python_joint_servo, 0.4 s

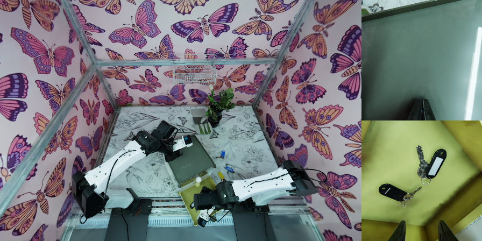R joints 96 74 45 -52 18 -59, 25 -71 81, 27 19 -95, 40 87 28, 39. L joints -43 74 70 -56 19 30, 193 50 223, 13 -57 -81, -98 -22 0, 0. Camera -153 47 902, 64 0 -77, -1 -100 -1
right.servo_j([1.681, 1.291, 0.783, -0.906, 0.309, -1.037])
right.gripper.move(0.039)
left.servo_j([-0.747, 1.284, 1.226, -0.979, 0.332, 0.523])
left.gripper.move(0.000)

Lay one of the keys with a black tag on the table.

right.servo_j([1.546, 1.396, 0.832, -0.994, -0.007, -1.858])
left.servo_j([-0.749, 1.296, 1.228, -0.986, 0.327, 0.527])
